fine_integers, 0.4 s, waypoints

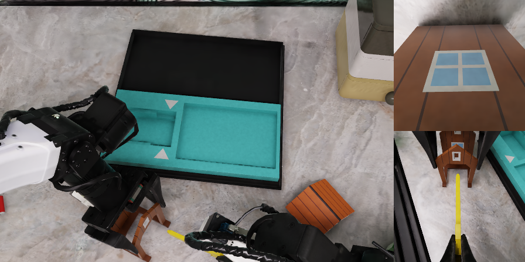R 122 -47 99, 30 63 -71, 91 -42 1, 6. L 178 79 73, -25 -48 -84, 89 -45 0, 79. Camera -24 -11 731, 50 1 -87, 1 -100 -1
12206,-4729,9863,-21780,-13943,-8967,572,17827,7936,7280,23516,14448,-6967,7898

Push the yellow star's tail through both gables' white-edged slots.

12181,-4820,9800,-21811,-13896,-8959,0,19667,8914,7851,24050,14739,-5987,3693
